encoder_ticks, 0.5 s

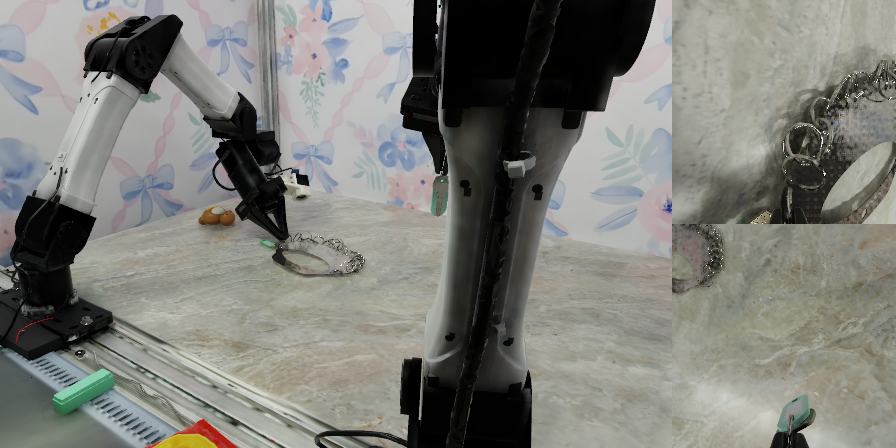R joints 28 72 75 -64 -6 11, 257 -155 233, 37 30 -88, 33 -93 -17, 2. L joints 3 124 85 -53 39 15, 396 235 28, 2 -63 -78, -18 -77 61, 2. Camera -304 -423 361, 76 57 -31, 60 -80 -1
2364,2872,2905,1314,1985,2179,2,2087,3459,3018,1448,2487,2223,2

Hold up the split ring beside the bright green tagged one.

2364,2872,2905,1314,1985,2179,0,2016,3242,2943,1493,2484,2265,0
